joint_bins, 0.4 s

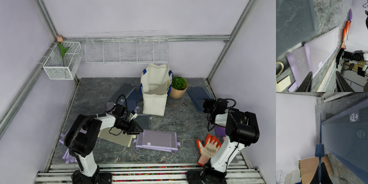R joints -20 110 46 41 -20 84, 474 -425 82, 92 -1 -38, -38 2 -92, 2. L joints -22 102 49 -17 55 -22, 251 50 63, -15 -84 -53, -10 -52 85, 40. Camera -109 70 900, 63 -2 -78, -2 -100 0

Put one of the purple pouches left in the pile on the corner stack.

129 128 134 108 130 124 113 125 116 111 148 123 109 111
